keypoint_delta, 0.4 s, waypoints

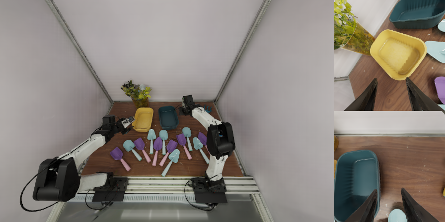R 124 666 548, -13 80 58, 99 10 9, 53. L -297 660 427, 36 61 70, 57 45 -69, 60. Camera 800, -1 77 64, 100 2 0

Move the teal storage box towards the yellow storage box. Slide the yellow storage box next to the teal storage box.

R470506536479521426460536432 L551485540457550380544589399
